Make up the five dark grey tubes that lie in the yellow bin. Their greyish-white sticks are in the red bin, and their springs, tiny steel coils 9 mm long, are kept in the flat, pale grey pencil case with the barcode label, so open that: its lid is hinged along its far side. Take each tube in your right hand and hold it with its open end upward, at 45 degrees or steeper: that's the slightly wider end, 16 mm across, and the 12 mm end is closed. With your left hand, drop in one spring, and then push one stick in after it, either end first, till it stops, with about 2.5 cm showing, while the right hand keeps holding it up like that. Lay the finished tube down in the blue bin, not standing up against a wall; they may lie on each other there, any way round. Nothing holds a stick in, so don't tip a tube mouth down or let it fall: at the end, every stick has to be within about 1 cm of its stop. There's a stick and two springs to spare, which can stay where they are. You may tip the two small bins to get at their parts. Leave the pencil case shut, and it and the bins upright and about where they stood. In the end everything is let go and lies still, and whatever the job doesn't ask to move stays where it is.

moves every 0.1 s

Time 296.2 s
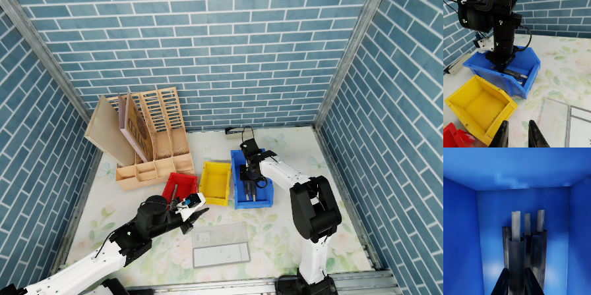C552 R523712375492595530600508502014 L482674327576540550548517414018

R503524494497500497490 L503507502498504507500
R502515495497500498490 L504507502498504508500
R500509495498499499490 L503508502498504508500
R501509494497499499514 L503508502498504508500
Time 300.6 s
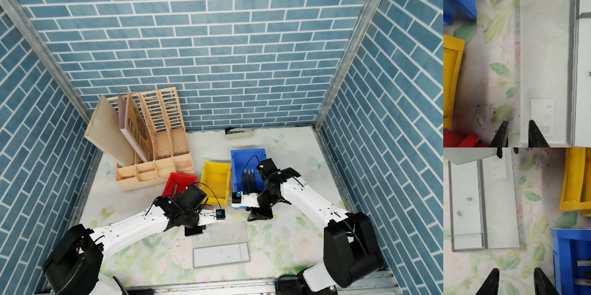C552 R518700328453587489498512599039 L478709324534593515509512401018

R496503479495492503512 L502502500
R497501481495494503500 L502502500
R497499484495496503500 L502501501
R498499484495497502500
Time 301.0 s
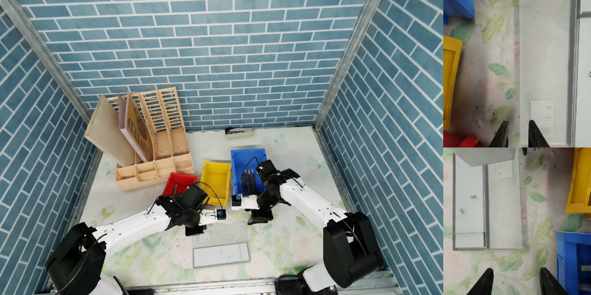C552 R518700327453587487494511599045 L478710324533593513509511401018

R498499485495497502500
R498499485495497502500
R498499486495498502500
R499499488496499501500
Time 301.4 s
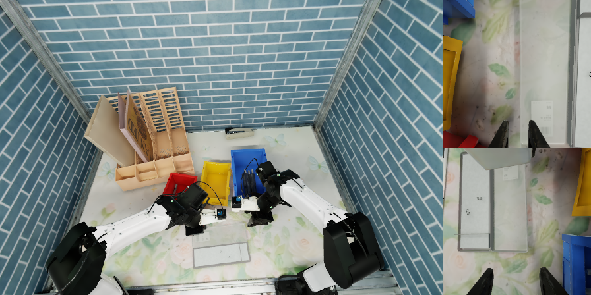C552 R518700325452586485492513599045 L479709324533594513509511401018

R500499492497499500500
R500499496
hold
hold
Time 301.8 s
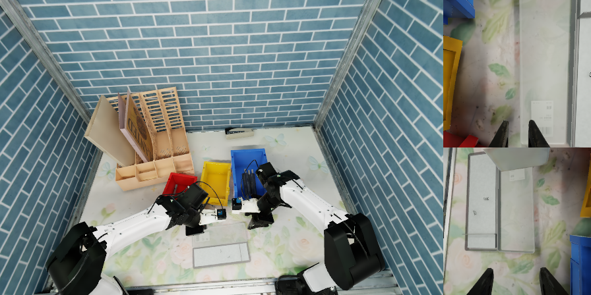C552 R518700322452586482491516598045 L479709324533594513509511401018

R500500502
R500500502
R500500502
R500500502
R500500502
R500500502
R500500502
R500500502
R500500502
R500500502
R500500502
R500500502
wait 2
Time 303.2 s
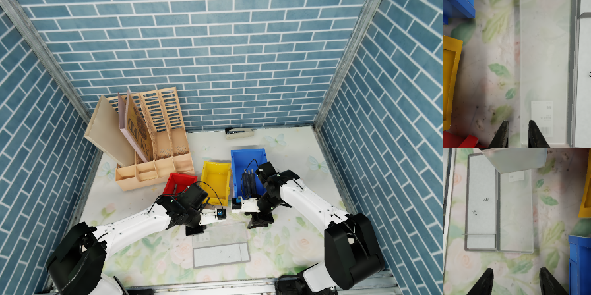C552 R517700323452586482491515598045 L479710324533594513509511401018

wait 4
L502507500
L503513501501500499500
L503517501
L501514499
L499515497
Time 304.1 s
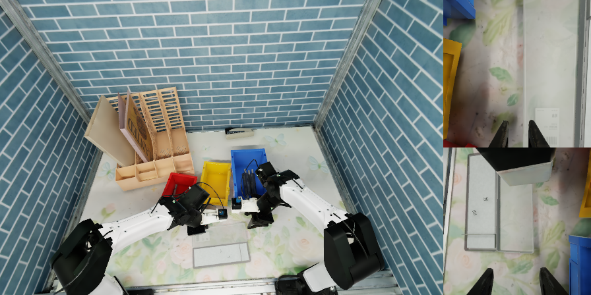C552 R517700323452586482491515598045 L480712326534593514509512401018

L498514496
L497516495
L496517494
L497514495498501501500
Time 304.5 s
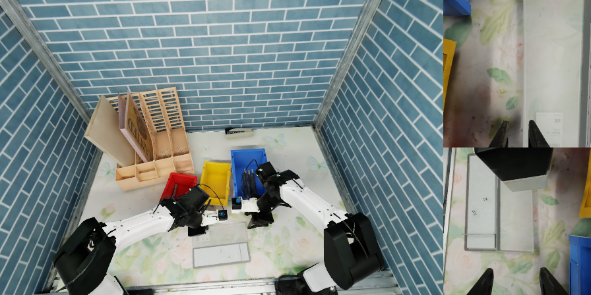C552 R518700323452586482491515598045 L480715326534593515509512401018

L497513495
L496513495
L496510495
L496509494
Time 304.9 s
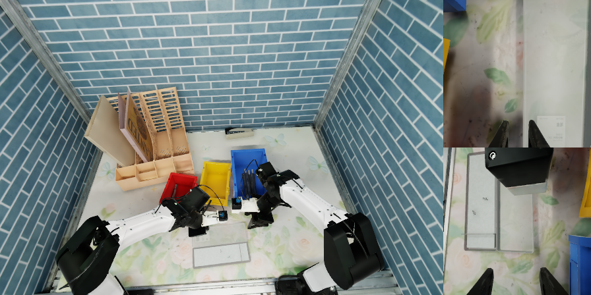C552 R518700323452586482491515598045 L480717326534593514509512401018

L496508494
L496508494
L496508494
L496508494
